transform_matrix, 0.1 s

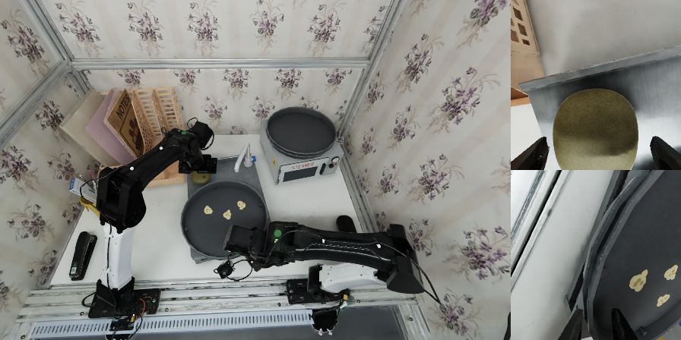R 107 -83 136, 37 22 -90, 76 48 43, 24. L 430 88 113, 27 -1 -96, -6 -100 0, 87. Camera -151 -71 844, 62 -6 -78, -7 -100 2
right matrix: -0.533 0.760 0.371 0.107 0.846 0.484 0.225 -0.083 -0.008 0.434 -0.901 0.136; gripper: 0.024
left matrix: 0.961 -0.055 0.270 0.430 -0.054 -0.998 -0.014 0.088 0.270 -0.001 -0.963 0.113; gripper: 0.087

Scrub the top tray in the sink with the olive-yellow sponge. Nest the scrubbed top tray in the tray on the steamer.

right matrix: -0.537 0.768 0.349 0.106 0.844 0.493 0.213 -0.084 -0.009 0.409 -0.913 0.129; gripper: 0.025
left matrix: 0.962 -0.056 0.266 0.429 -0.055 -0.998 -0.009 0.089 0.266 -0.006 -0.964 0.106; gripper: 0.088
